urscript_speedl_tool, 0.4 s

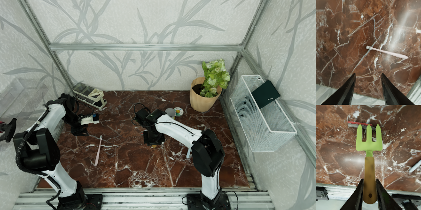R -19 770 369, -3 100 4, 99 3 11, 26. L -400 770 448, 20 98 6, 31 0 -95, 56. Camera 887, 0 77 64, 100 0 0

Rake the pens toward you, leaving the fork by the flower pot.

speedl(in_tool([0.010, 0.097, -0.015, -0.06, 0.26, 0.26]), a=5) # right
rq_move(255) # right
speedl(in_tool([0.000, 0.000, 0.000, 0.00, 0.00, 0.00]), a=5) # left
rq_move(101) # left
